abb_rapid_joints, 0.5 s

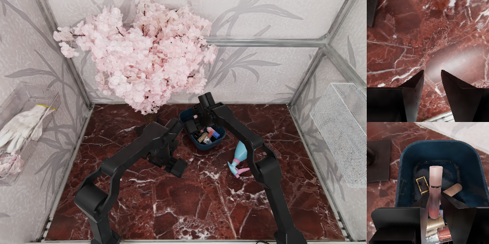R joints 27 141 127 -42 -1 -2, 542 -27 78, 48 26 -84, 48 -87 1, 15. L joints -32 103 84 -69 -1 -2, 290 126 108, 5 -2 -100, -49 -87 -1, 28. Camera -113 56 874, 64 -1 -77, 0 -100 1
T_ROB_R: MoveAbsJ [27.0,140.9,126.6,-42.5,-0.9,-2.0], vmax, fine, tool0;
T_ROB_R: g_MoveTo 15.0;
T_ROB_L: MoveAbsJ [-32.0,102.6,84.3,-68.6,-0.6,-2.2], vmax, fine, tool0;
T_ROB_L: g_MoveTo 27.9;

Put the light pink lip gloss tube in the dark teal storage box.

T_ROB_R: MoveAbsJ [27.0,142.1,127.0,-41.6,-0.8,-2.0], vmax, fine, tool0;
T_ROB_R: g_MoveTo 28.0;
T_ROB_L: g_MoveTo 28.3;
